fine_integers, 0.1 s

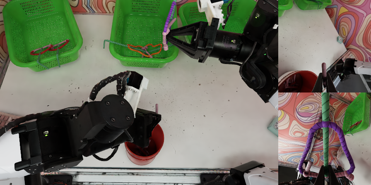R 295 -70 358, 29 95 -8, 34 -18 -92, 7. L 144 -40 240, 41 -75 -53, -45 -66 60, 5. Camera -16 15 690, 45 -3 -89, -1 -100 3
29496,-6983,35766,-16771,-762,-5160,660,14381,-3995,24048,21971,-3224,7418,482

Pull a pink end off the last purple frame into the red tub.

29630,-6489,35019,-16452,-2929,-7098,384,13461,-2831,23178,22442,-3876,8383,88
